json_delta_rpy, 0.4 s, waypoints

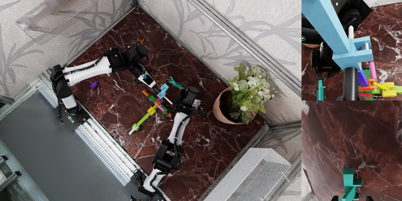R 519 -78 49, 49 38 -78, -78 -19 -59, 27. L 378 27 249, 11 -87 -49, -98 -2 -18, 15. Camera 179 -152 1166, 15 15 -98, 71 -70 0

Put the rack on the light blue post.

{"right": {"position": {"x": 22.1, "y": 14.1, "z": -25.8}, "rotation": {"roll": 0.2, "pitch": -1.2, "yaw": -0.4}, "grip": 0.28}, "left": {"position": {"x": 0.1, "y": 0.0, "z": 0.0}, "grip": 0.00}}
